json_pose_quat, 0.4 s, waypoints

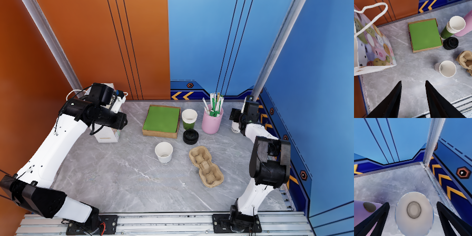R 502 -421 145, 81 -23 -54, -28 -96 0, 93. L 339 190 284, 51 -16 -85, -31 -95 0, 46. Camera -137 -47 858, 65 -1 -76, -1 -100 0
{"right": {"position": [0.502, -0.421, 0.145], "rotation": [0.068, 0.869, -0.122, 0.475], "gripper": 0.093}, "left": {"position": [0.339, 0.190, 0.284], "rotation": [0.042, 0.948, -0.153, 0.275], "gripper": 0.046}}

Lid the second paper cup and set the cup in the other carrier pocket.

{"right": {"rotation": [0.068, 0.869, -0.122, 0.474], "gripper": 0.094}, "left": {"position": [0.362, 0.069, 0.243], "rotation": [0.065, 0.926, -0.193, 0.319], "gripper": 0.075}}
